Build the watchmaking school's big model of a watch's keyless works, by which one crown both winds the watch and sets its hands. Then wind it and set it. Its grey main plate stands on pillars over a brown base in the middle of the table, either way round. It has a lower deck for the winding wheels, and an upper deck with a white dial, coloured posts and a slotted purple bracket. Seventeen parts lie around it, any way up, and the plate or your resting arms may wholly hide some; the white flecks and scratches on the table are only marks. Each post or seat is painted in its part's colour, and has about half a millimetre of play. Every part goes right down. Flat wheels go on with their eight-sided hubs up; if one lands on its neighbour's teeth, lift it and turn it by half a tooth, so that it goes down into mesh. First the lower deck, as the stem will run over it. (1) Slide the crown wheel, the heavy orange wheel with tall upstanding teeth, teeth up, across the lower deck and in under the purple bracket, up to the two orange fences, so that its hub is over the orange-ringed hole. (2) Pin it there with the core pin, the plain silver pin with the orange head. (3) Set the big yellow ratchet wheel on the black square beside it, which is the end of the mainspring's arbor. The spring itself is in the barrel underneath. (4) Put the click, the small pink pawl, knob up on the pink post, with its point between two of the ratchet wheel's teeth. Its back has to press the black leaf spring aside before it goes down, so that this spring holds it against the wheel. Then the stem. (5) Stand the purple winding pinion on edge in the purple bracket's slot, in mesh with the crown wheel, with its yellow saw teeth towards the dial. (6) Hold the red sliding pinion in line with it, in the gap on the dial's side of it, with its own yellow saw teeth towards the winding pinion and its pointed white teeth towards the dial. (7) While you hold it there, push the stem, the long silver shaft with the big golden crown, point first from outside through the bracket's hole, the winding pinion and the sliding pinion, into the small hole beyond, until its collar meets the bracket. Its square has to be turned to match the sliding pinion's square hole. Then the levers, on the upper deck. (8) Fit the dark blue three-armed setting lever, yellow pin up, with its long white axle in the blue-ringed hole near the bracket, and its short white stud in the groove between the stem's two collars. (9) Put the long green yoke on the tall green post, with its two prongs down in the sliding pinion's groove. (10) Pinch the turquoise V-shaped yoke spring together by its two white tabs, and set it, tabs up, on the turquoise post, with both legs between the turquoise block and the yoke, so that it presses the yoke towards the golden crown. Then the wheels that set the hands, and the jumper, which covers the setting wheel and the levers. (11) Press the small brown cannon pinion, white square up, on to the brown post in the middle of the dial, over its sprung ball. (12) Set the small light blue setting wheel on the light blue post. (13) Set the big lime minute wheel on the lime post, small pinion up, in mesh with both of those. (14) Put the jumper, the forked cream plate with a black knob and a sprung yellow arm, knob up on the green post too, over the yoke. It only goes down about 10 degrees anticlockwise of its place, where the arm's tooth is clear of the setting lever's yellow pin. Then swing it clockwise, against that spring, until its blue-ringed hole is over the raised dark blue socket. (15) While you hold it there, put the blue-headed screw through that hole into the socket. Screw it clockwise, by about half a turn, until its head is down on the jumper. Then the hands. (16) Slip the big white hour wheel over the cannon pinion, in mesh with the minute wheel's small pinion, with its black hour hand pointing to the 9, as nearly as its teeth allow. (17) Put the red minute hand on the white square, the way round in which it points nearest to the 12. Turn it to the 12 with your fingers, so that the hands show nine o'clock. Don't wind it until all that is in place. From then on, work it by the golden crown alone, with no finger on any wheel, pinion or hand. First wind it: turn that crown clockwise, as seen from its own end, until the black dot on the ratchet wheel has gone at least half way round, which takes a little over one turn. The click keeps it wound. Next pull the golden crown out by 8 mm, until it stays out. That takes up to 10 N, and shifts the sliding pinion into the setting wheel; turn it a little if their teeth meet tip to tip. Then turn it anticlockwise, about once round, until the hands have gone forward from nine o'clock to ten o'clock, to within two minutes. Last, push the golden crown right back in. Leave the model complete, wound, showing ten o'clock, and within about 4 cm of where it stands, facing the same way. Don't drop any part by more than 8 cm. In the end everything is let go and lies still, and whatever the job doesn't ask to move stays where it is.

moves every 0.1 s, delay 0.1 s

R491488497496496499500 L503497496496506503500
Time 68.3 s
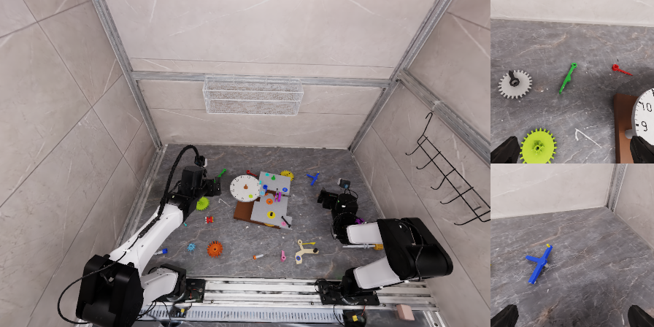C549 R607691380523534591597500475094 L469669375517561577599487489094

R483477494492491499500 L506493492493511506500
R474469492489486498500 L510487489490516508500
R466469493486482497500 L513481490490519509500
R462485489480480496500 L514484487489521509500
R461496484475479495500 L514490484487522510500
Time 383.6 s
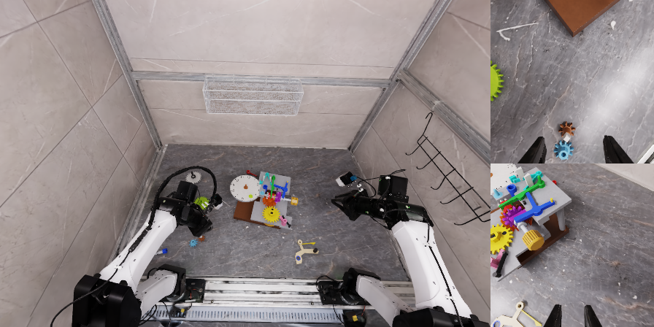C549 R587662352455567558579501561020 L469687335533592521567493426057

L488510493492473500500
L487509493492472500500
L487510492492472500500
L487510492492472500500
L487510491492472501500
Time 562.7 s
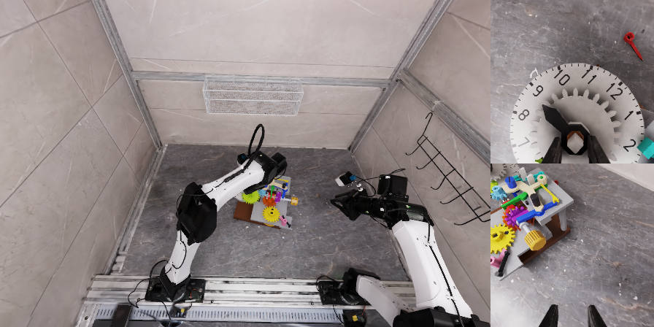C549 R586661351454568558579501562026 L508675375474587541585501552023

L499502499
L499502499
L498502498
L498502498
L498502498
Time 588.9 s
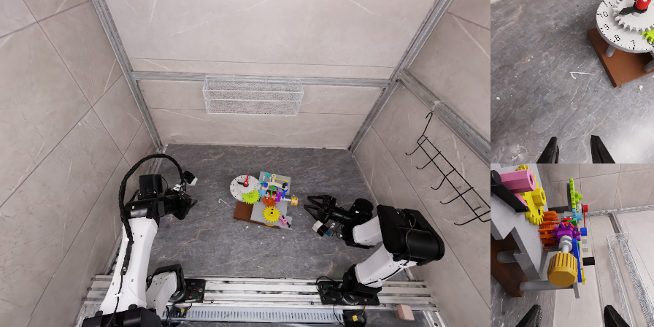C549 R566680359409504542499400508054 L458666349542572555580498441028

R488503500527485493500 L507481507507506498500
R489504500527485493500 L505481508507504498500
R489505500527485493500 L504481509507503499500
R486504500520489494500 L503484508506502499500
R484503500512493496500 L502490506504501499500
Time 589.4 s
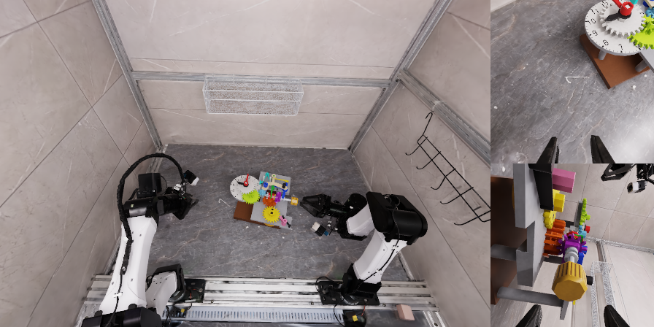C549 R562681360403502526491403475054 L459662349546569556578499437028

R484504500505497498500 L502495504
R490503501 L501497504
R493501505 L500498503
R493501506 L499499502
R491501507
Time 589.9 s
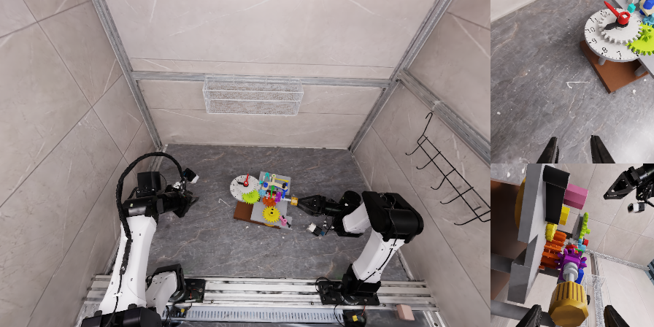C549 R557682359402502521491405471054 L459661350546568557577500437028

R490501507500502499500
R491501508
R494502508
R497501507
R499501506
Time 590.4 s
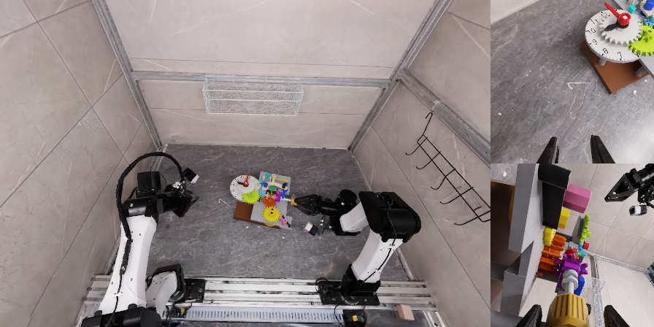C549 R554682360402503521491405470054 L459661351546568557577501437028

R500501506
R499501505
R499501505
R499500504
R500500503
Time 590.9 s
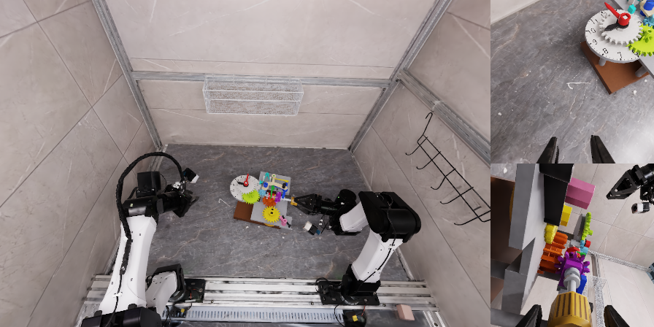C549 R554683361403503523490405471054 L459661351546568557577501437028

hold
hold
hold
hold
R500499499501499500468
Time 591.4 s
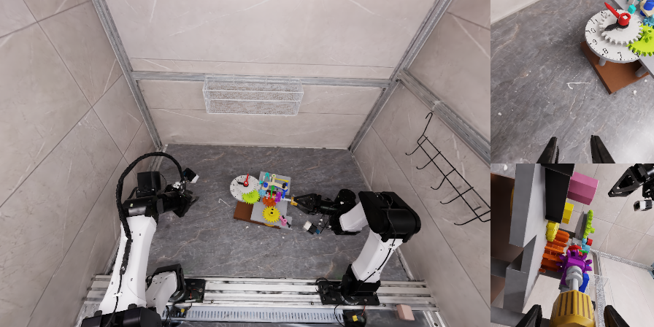C549 R554683361403504523490405472054 L459661351546568557577501437028

R500499499501499500468
R500499499501499500484
R500499499501499500489
R500499499501499500489
R500499499501499501489
R500499499479500505490
R500499499456500510490
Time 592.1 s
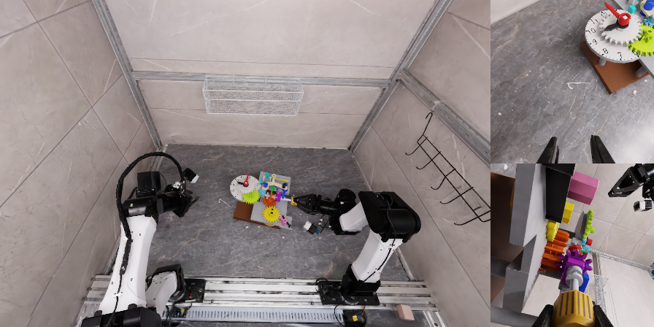C549 R554683361403504523492402480034 L459661351546568557577501437028

R500499499439500513490
R500499499429501515490
R500499500425501516490
R500499500422501517490
R500499500420501517490
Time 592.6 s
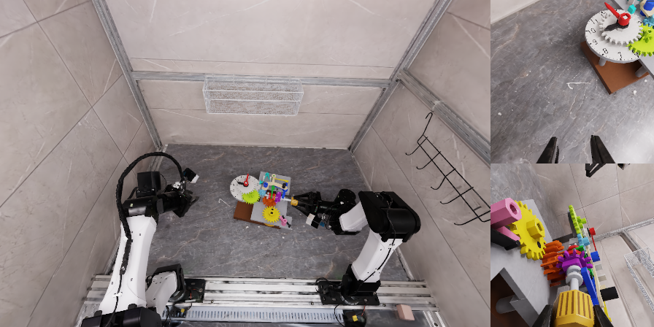C549 R554683361402503522509415551034 L459661351546568557577501437028

R500499500420501517490
R500499500420501517490
R500499500420502517490
R500499500419502517490
R500499500419502517490
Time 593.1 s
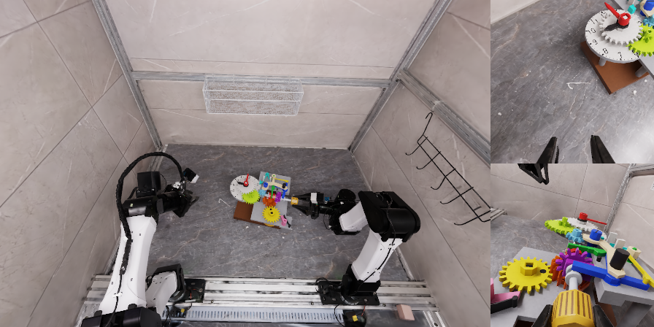C549 R554682361402502521521495598034 L459661351546568557577501437028

R500499500419502517490
R500499501419502517490
R500499501419502517490
R500499501419502517490
R500499501418502517490
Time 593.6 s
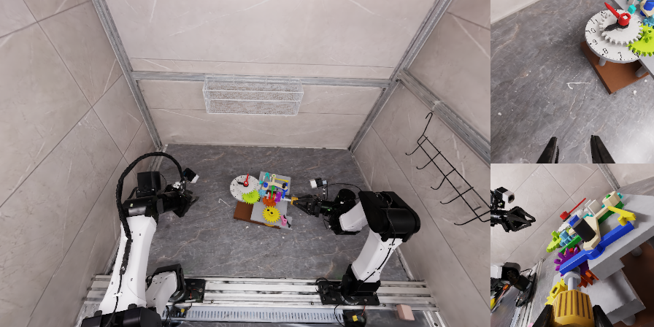C549 R554682361402501521513580558034 L459661351546568557577501437028

R500499501419503517490
R500499501419503517490
R500499501419503516490
R500500501442502512490
R500500501463502508490
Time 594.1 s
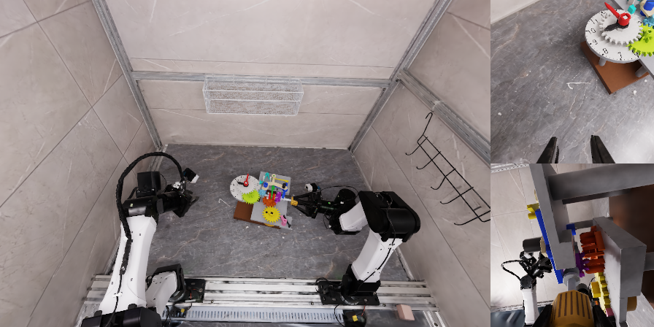C549 R554683361402501522493594466034 L459661351546568557577501437028

R500500501480502504490
R500500501490501502490
R500500501496501501490
hold
hold
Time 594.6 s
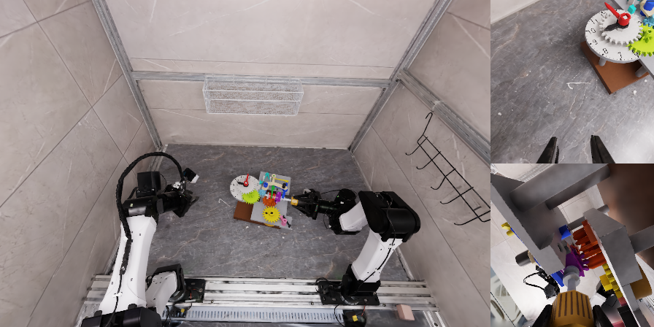C549 R554683361402501522490588454034 L459661351546568557577501437028

hold
hold
hold
R500500500502501500514
R500500499502500500514
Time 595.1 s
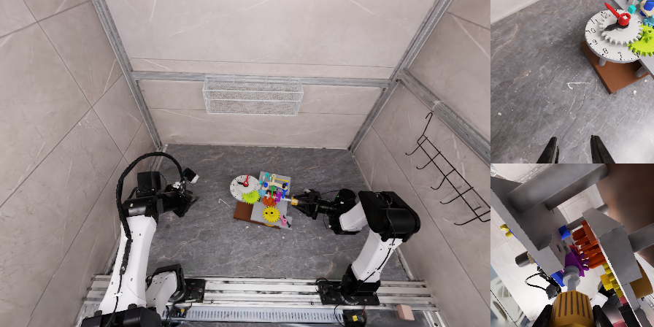C549 R554683362403501523490588453036 L459661351546568557577501437028

R500500499501500500510
R500503498
R500504498
R500504498
R500504498520499495500
R500503498542499490500
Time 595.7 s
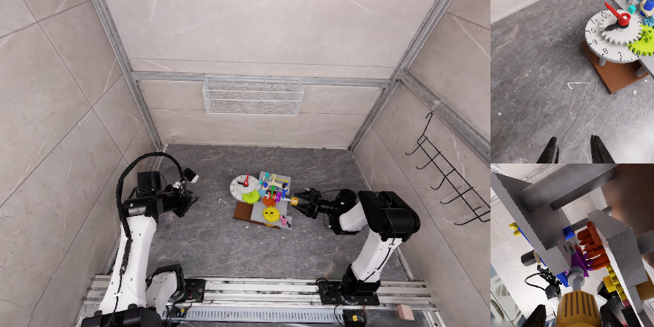C549 R554682362403500523491591459046 L459661351546568557577501437028

R500503498561499487500
R500502498570499485500
R500501499576499484500
R500500499579499483500
R500500499580499483500
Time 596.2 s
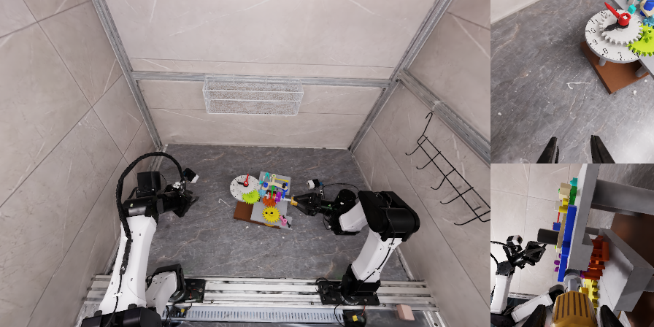C549 R554682362403501522509593535046 L459661351546568557577501437028

R500500499580499483500
R500500499580499483500
R500500500581499483500
R500500500581499483500
R500500500581499483500
